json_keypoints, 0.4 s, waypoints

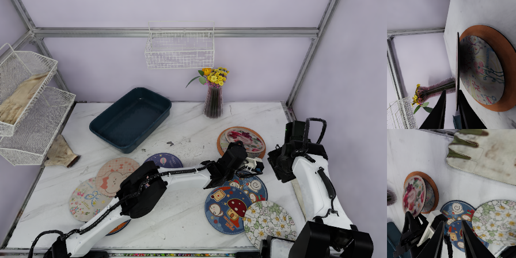R 268 -358 145, 36 -7 -93, -87 -37 -31, 29. L 406 -253 84, 85 -41 -33, -26 23 -94, 19. Camera -129 -74 824, 64 1 -76, 0 -100 0
{"right": {"points": [224.1, -349.3, 256.1, 289.0, -348.8, 152.2, 246.2, -367.0, 136.9]}, "left": {"points": [304.3, -204.0, 123.4, 401.3, -248.5, 65.2, 411.3, -257.6, 102.0]}}

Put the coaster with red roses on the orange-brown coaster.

{"right": {"points": [224.3, -349.2, 256.0, 289.5, -348.7, 152.3, 246.1, -367.1, 136.8]}, "left": {"points": [306.4, -197.0, 104.9, 391.8, -227.9, 23.2, 410.6, -243.6, 61.3]}}
